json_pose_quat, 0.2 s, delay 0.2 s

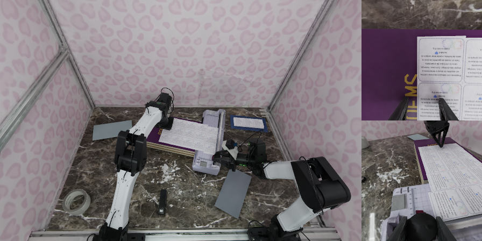R 329 -121 101, 38 85 -36, 91 -42 -3, 38. L 532 132 77, 33 -9 -94, -28 -96 0, 42. Camera -112 101 889, 65 -5 -76, -5 -100 3
{"right": {"position": [0.329, -0.121, 0.101], "rotation": [0.314, -0.700, -0.437, -0.470], "gripper": 0.038}, "left": {"position": [0.532, 0.132, 0.077], "rotation": [0.023, 0.975, -0.138, 0.174], "gripper": 0.042}}

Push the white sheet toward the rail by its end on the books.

{"right": {"position": [0.335, -0.122, 0.100], "rotation": [0.309, -0.697, -0.437, -0.476], "gripper": 0.032}, "left": {"position": [0.517, 0.138, 0.052], "rotation": [0.010, 0.981, -0.143, 0.131]}}
